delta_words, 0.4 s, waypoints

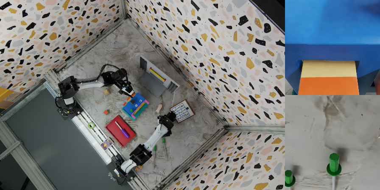R 146 1431 -64, 7 91 -41, 98 1 18, 35. L -63 1361 213, 70 41 -59, -65 1 -76, 26. Camera 1508, 0 99 16, 100 0 0

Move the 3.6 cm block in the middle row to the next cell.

R right 1 tipaway 0 open 1 L right 2 near 2 tipright 1 open 15
